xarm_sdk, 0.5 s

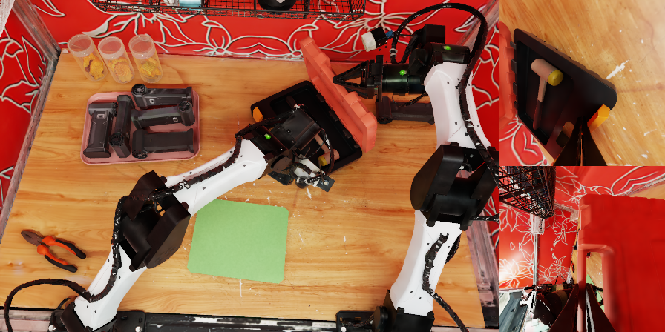R 494 -210 212, 20 93 -32, 20 -36 -91, 12. L 371 -126 46, 29 -34 -89, -75 50 -44, 3. Camera -2 -4 852, 41 -1 -91, 0 -100 2
right.set_servo_cartesian([494.4, -210.0, 212.4, -109.4, -14.9, -6.8])
right.set_gripper_position(103)
left.set_servo_cartesian([370.6, -125.8, 46.0, -154.0, -6.3, -126.9])
left.set_gripper_position(27)

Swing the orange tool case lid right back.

right.set_servo_cartesian([492.2, -206.5, 212.9, -106.9, -13.8, -6.5])
right.set_gripper_position(58)
left.set_servo_cartesian([365.9, -121.3, 38.4, -156.0, -5.9, -127.1])
left.set_gripper_position(30)
